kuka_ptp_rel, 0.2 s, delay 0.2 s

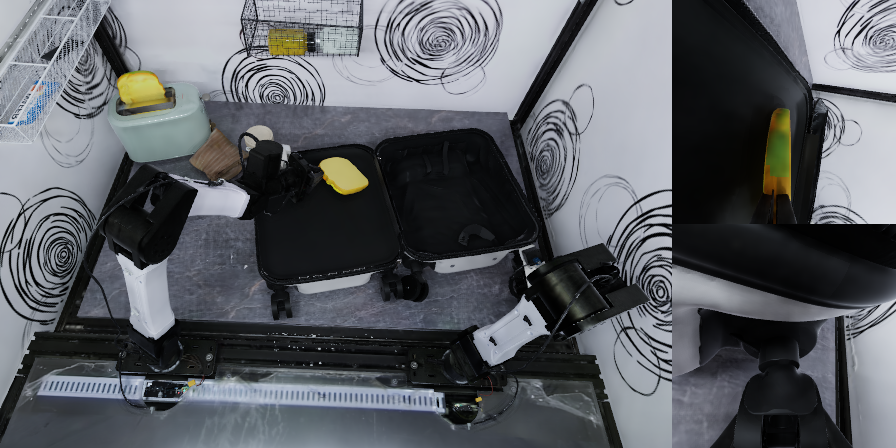R joints -66 97 21 21 -56 -74, 232 -493 36, 89 4 -46, 22 -91 36, 42. L joints -29 112 58 29 19 -81, 430 2 121, 59 -71 -40, 26 -30 92, 3. Camera -176 -43 894, 51 0 -86, 3 -100 2

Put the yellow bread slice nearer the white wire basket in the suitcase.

R: PTP_REL {A1 0.09, A2 0.14, A3 -0.24, A4 0.50, A5 0.05, A6 0.14}
R: GRIP(36.1)
L: PTP_REL {A1 0.04, A2 -0.02, A3 0.12, A4 -0.14, A5 0.16, A6 0.04}
L: GRIP(1.4)
